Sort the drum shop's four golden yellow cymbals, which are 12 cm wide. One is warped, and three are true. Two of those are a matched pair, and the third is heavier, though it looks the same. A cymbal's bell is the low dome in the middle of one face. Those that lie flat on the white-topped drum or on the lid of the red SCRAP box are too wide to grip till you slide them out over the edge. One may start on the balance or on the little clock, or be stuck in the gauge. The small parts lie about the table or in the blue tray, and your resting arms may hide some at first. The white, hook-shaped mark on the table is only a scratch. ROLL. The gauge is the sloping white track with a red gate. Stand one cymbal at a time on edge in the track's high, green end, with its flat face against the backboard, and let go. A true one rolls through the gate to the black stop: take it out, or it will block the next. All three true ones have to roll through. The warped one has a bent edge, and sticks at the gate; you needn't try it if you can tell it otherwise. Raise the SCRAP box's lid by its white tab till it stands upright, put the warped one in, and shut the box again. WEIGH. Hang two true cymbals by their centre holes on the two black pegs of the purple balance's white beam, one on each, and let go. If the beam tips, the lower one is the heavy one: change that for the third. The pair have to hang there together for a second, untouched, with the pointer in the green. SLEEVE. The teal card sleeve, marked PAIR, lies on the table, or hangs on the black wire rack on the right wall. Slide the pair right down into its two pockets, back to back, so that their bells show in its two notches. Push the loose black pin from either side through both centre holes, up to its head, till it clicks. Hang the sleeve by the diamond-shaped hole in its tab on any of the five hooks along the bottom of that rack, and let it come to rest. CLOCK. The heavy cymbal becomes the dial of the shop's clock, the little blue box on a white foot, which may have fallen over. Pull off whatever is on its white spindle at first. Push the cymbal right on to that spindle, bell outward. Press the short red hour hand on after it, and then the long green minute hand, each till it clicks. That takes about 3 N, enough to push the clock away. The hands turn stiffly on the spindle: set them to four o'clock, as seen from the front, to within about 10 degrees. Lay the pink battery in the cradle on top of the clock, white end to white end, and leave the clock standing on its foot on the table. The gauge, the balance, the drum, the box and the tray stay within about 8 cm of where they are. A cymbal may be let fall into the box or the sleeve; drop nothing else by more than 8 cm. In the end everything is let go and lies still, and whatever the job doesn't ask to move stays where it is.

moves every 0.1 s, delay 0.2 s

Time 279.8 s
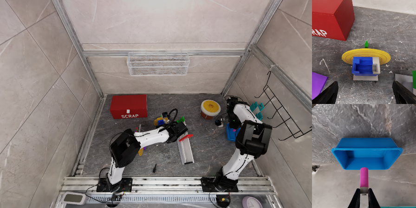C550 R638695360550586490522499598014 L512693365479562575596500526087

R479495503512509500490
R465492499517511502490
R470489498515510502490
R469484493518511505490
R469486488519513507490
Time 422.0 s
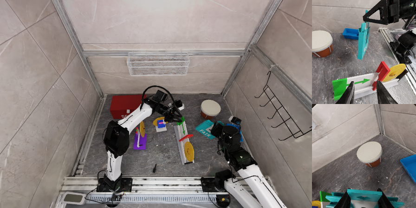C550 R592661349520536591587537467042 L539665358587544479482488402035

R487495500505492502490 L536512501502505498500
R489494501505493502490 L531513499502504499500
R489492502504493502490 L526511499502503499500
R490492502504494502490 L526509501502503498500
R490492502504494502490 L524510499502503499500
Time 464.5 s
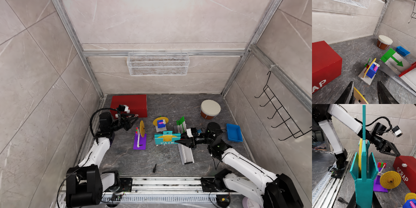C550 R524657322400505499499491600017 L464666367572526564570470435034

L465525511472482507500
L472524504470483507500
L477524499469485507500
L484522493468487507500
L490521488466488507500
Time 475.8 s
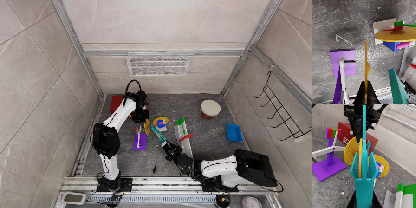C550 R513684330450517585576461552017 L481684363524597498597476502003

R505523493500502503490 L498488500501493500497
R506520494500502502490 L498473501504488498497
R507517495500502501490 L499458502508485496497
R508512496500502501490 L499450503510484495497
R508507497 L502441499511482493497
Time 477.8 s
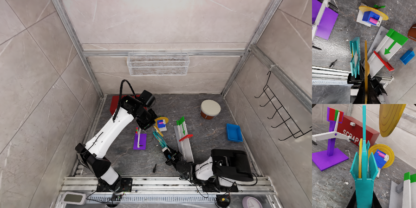C550 R514695328452517586577461550017 L497655341537592512578462550003

L499498495505499496497
L497500495505499496497
L497498497505499496497
L498497498505499496497
L499496499505499497497
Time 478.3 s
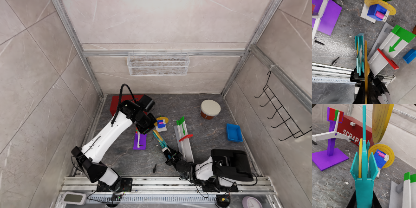C550 R514695328452517586577461550017 L495658336537592511578463551003

L498496499504499497497
L499494501504499497497
L499494500504499497497
L498495500504499497497
L497495499504498498497
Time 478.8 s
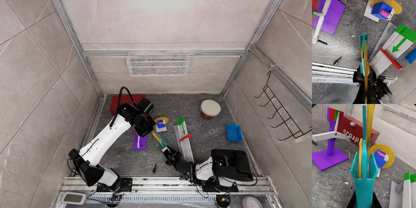C550 R514695328452517586577461550017 L494660335536593510578464551003

L497494500504498498497
L498493500503499498497
L499493500503499498497
L499493500503499498497
L498493501503499498497
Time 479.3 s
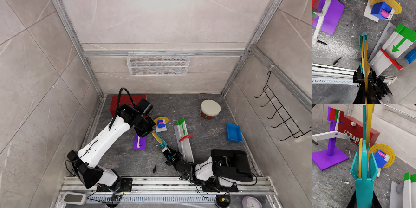C550 R514696328452517586577461551017 L493661334537592511578462551003

L499493501503499498497
L499494501502499498497
L500495501
L501498502
L501499502
L501499502
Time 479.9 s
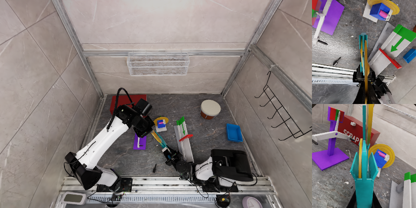C550 R514696328452517586577461551017 L493660334538591513577461551003

L501499502
L501499501
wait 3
R500499500 L501500500
L501500500501500500497
L501502499
R501499500 L501504497
L499506495
L498506494
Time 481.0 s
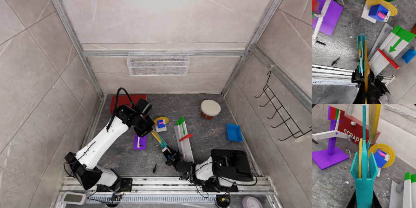C550 R514696328452517586577460551017 L493659335539591514576459551003

L499504495
L500503497
L501503498
L501503498
R500498500 L501503498
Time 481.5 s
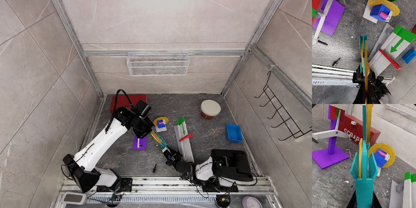C550 R514696327452518586576460551017 L492660334539591515576459551003

R499498500 L500502498
R499498500 L500502497
R499497500 L500502497
R498497501501501501490 L500501498
R498497501 L500501498
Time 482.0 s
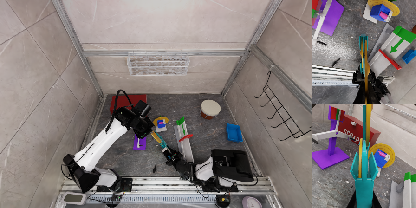C550 R514696327451517586576460551017 L493661334539591515576459551003

R498497501 L499501498
R497496502 L499501498
R497495502 L499501499
R497494502502501502490 L499501499
R496493502
R495492502502501503490
R495492502502501503490
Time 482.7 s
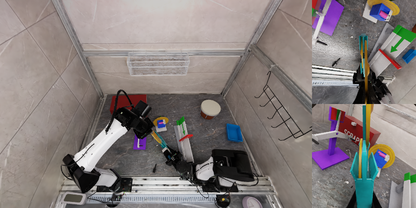C550 R514695327451517586576460551017 L493661333539591515576459550003

R494490502502501504490
R493489502502501505490 L501501501
R493489502501501505490 L502501502501499501497
R493489502501501505490 L504504503
R493490502501501505490 L505506503
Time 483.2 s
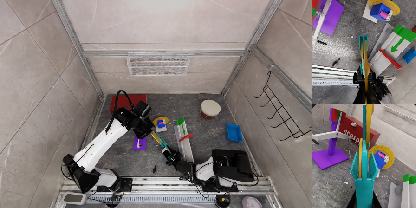C550 R514695327451516586575459551017 L493661333539591515576459551003

R494491501501501505490 L506509504502499501497
R494491502501501505490 L507511505
R494491502501501505490 L508511505502498501497
R495492501501501504490 L507510505502498501497
R498495501500501503490 L506508505
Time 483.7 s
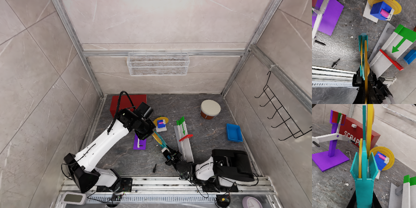C550 R513693328451515586576460551017 L494663333538591516576460551003

L505508504
L505509503
L505509503501500501497
L504507502
L502506501
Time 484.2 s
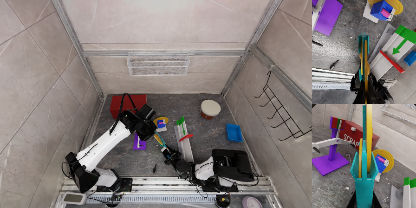C550 R512692328451514586577461550017 L496666333537591517576460551003

L502506501
L502505501
L501504501
L501503501
L501503501
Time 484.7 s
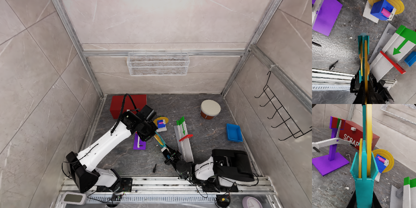C550 R512692328451514586577461550017 L496667333537591517576460551003

L501503501
L501503501
L501502501
L500502501
hold
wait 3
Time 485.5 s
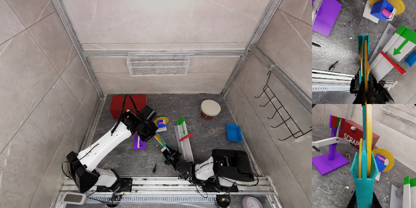C550 R512693328451514586577461550017 L497667333537591517576460551003

L500500501500500501515
L500500501500500501515
L500500501500500501512
R499502499
R498502499501499497490 L498499498499500501500
R498502499501499497490 L496499495498501502500
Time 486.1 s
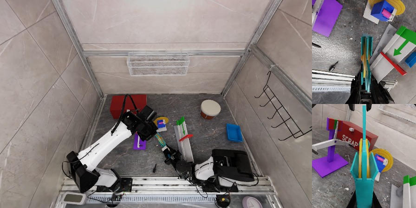C550 R513692328452513587579464549017 L496668333536592517576460551017

R498502499501499497490 L493491494
R498502499501499497490 L490484494498500501500
R499502499 L487479493500501502500
R499503499 L485478494502503503500
R499503499 L480484484506506506505
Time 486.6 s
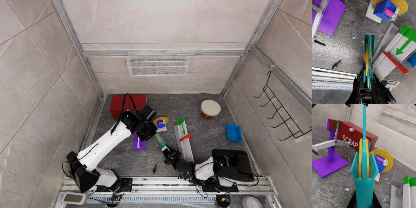C550 R512692328452513587579463549017 L495666332534593516577463551017

R499503498500498499490 L475488474509509508505
R495502498498495500490 L476497464512511508506
R492501498496493502490 L480507458512512508500
R492501498496492502490 L485511469510508507500
R491496501494491505490 L492516476509507507500
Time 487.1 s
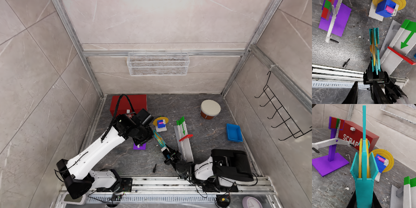C550 R511693327449514585577462552017 L488663321529593521586465536025

R491489505493490509490 L499521480509507506500
R491484506492490511490 L503524478509508505500
R491481506492489512490 L507525481509508503507
R491480504492488512490 L510525484510508501507
R491479505492488512490 L513527484510509501500
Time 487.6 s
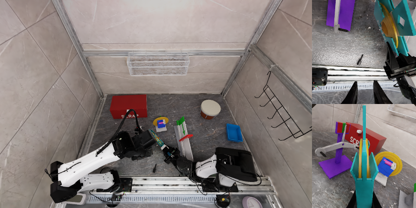C550 R509690329441515579573470561017 L487673307522595523595474516028

R493484502493490510490 L511516492508505499500
R493482501494490510490 L513516495508505499500
R494480501493489511490 L515521496508506499500
R496475503493488512490 L517531490508510502500
R497470502493487514490 L518536491508511503500
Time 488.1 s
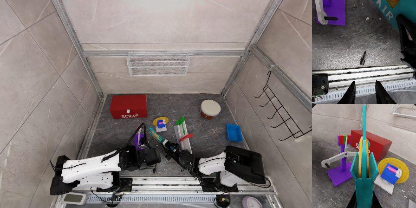C550 R508686332433515572570480569017 L490683301521594527598478501032

R498468500493486514490 L520536495508512503500
R497470498494485513490 L520534497509512503500
R496477496495488510490 L517521500507508500500
R498478497496490509490 L513518501506507501500
R501478498497492508490 L507517503505505502500
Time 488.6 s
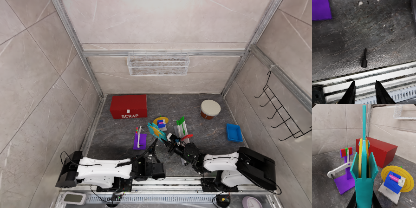C550 R509677335423509563563494577017 L495700296516594531598489481032

R504476501498494509490 L503520502504505504500
R504474502499495509490 L501519501504505505500
R502477500500495508490 L502514501503504503500
R501479500500496507490 L502511501503504502500
R501480499500496507490 L501509502503502502500
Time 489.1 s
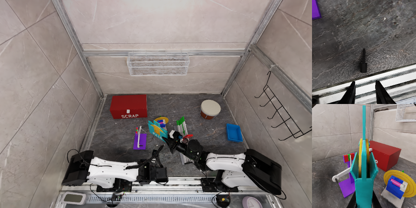C550 R510673335420507559559499580017 L496707295514594533597495475032

R502480501500497506490 L499507502503501502500
R503479502501498507490 L498506502502501502500
R504478503501499507490 L496505503
R504478503501500507490 L496505503502500502500
R503479502501499506490 L497504503
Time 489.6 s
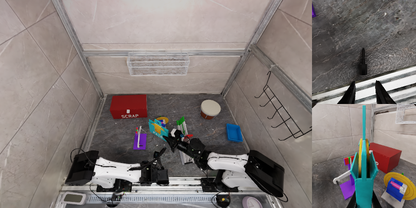C550 R511671336419505558558501581017 L496710295512594533596498472032

R502481501501499506490 L498502503
R501484501501499505490 L498501502
R501486500501499505490 L498500502
R501486500501499504490 L498500502
R501486500501499504490 L498500503
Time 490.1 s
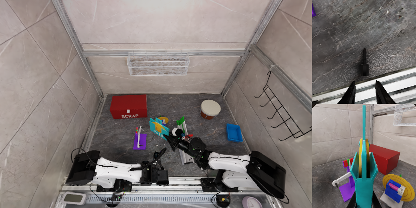C550 R512669337419503559559502581017 L495711295511593534596499471032

R501487500501499504490 L498500502
R500490500501499503490
R500496500
hold
hold
hold
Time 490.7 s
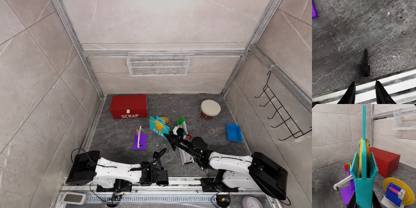C550 R512666337418501558558503581017 L495711296510593535596500472032

L503500502502499498500
L505499504504498497500
L506501505507497496500
L506503505509497495500
L504507503510497495500
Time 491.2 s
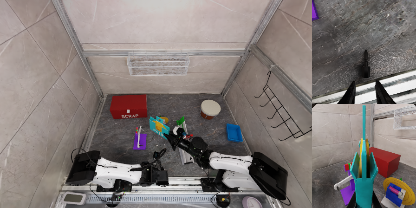C550 R512666337418501558558503582017 L495711296512592538596499472032

L503509502510498495500
L505510501508499496500
L507511501507500497500
L507511505504499497500
L505512508503499498500
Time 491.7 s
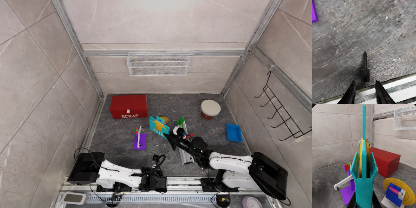C550 R512666337418500558558503582017 L495715296515587547596500471032

L503510509
L502510509501498500500
L501507509
L500506507
L499503505
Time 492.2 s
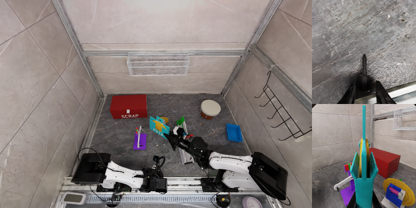C550 R512666337418500558558503582017 L496719297515586549596499472032

L499502504
L500501504
L500501504
L499501503500500502468
L499501503500500502468
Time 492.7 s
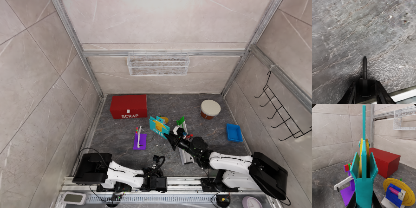C550 R512666337418500558558503582017 L496720298516586549596499472032

L499501502500500502485
L500501501500500501485
L501500500500500501485
L501500500
L501500500
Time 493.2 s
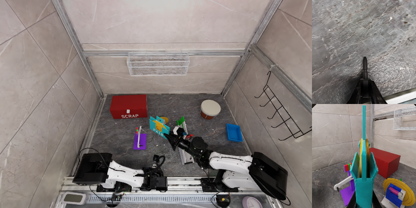C550 R512666337418500558558503582017 L496720299515585550596499472015

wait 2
L496500499499500501490
L493499500499500503490
L491492500500500504490
L489485499500500505490
L495476498499500502490
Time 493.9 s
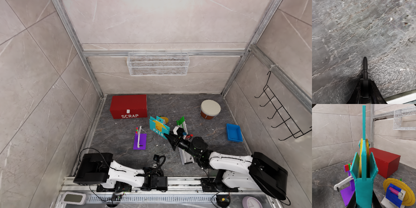C550 R512666337418500558558503582017 L496720299514585550596501473015

L503468498499500497490
L507472498499500495490
L505480498499500496490
L502489498
L501493498
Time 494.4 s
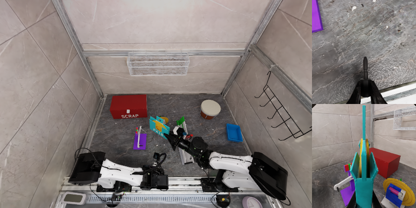C550 R512666337418500558558503582017 L496713299513586550596501473015

L502494498
L502494498499500497490
L503494498499500497490
L503494498499500497490
L503494498500500497490
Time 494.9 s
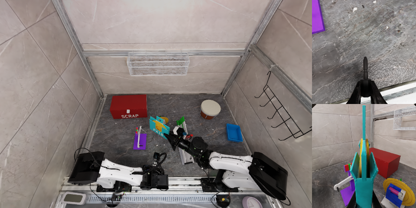C550 R512666337418500558558503582017 L496712299512586550596502473015

L502496499
L501498499
hold
hold
hold
